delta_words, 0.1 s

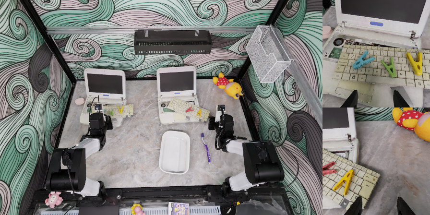R 314 901 513, 0 49 87, 100 0 1, 44. L -306 896 498, -15 55 82, 99 2 16, 44. Camera 987, 1 84 53, 100 -1 0

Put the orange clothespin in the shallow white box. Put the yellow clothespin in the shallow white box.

R left 16 down 1 away 14 tipnear 11 cw 6 tipleft 2 close 10 L right 23 down 5 away 25 tipnear 11 tipright 2 close 10
